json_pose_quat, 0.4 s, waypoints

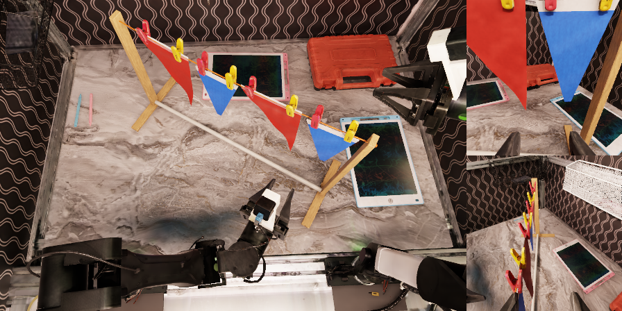R 270 -223 448, 51 81 -30, 84 -54 -1, 42. L 164 -76 220, 84 -54 1, -54 -84 11, 43. Camera -7 29 866, 37 -1 -93, -4 -100 -1
{"right": {"position": [0.270, -0.223, 0.448], "rotation": [0.288, -0.709, -0.384, -0.516], "gripper": 0.042}, "left": {"position": [0.164, -0.076, 0.220], "rotation": [0.238, 0.685, -0.159, 0.670], "gripper": 0.043}}

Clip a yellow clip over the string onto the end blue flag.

{"left": {"position": [0.161, -0.075, 0.218], "rotation": [0.231, 0.687, -0.168, 0.668]}}
